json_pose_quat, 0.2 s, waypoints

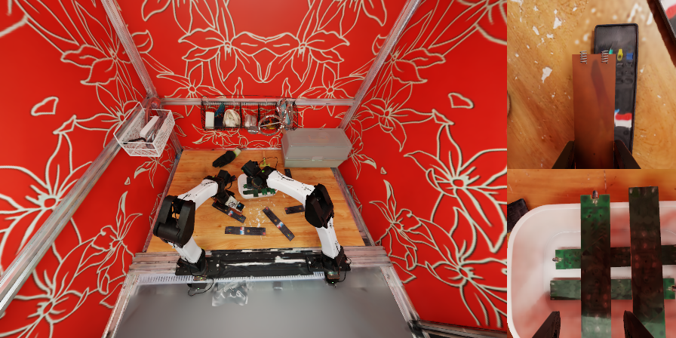R 386 37 103, 46 10 -88, 10 -99 -6, 50. L 275 171 50, -2 -25 -97, -85 51 -12, 30. Camera -106 68 851, 63 -3 -78, -3 -100 2
{"right": {"position": [0.386, 0.037, 0.103], "rotation": [0.039, -0.969, -0.042, -0.240], "gripper": 0.050}, "left": {"position": [0.275, 0.171, 0.050], "rotation": [0.069, 0.484, -0.865, 0.107], "gripper": 0.030}}

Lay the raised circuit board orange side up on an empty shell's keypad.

{"right": {"position": [0.386, 0.037, 0.101], "rotation": [0.033, -0.969, -0.044, -0.240]}, "left": {"position": [0.264, 0.177, 0.042], "rotation": [0.091, 0.491, -0.862, 0.088], "gripper": 0.019}}
